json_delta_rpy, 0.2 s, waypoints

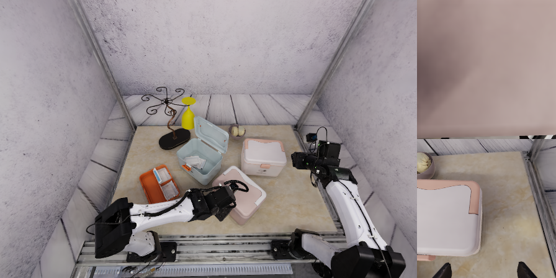R 329 -351 245, 76 -5 -65, -6 -100 0, 61. L 162 -4 120, 36 -41 -84, -76 -66 0, 43. Camera -121 75 900, 65 -2 -76, -2 -100 1

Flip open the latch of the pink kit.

{"right": {"position": {"x": 0.0, "y": 0.0, "z": 0.1}, "rotation": {"roll": 0.0, "pitch": -0.1, "yaw": 0.0}, "grip": 0.68}, "left": {"position": {"x": -6.3, "y": 9.1, "z": -5.6}, "rotation": {"roll": 4.1, "pitch": 3.1, "yaw": -0.7}, "grip": 0.43}}
